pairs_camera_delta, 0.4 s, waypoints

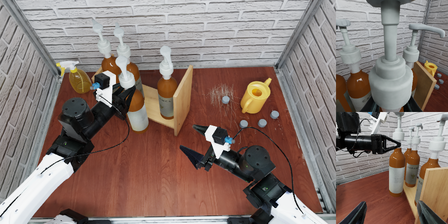R 66 76 647, -85 -46 28, 53 -73 43, 70. L -122 -75 678, 57 -69 45, 82 46 -33, 29. Camera 892, -3 -52 -86

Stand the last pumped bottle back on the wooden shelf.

R: rotation rx=-0.1 ry=+0.0 rz=+0.0 grip=+1 | L: position x=+7 y=-66 z=-33 rotation rx=+8.7 ry=-1.2 rz=-10.2 grip=-29
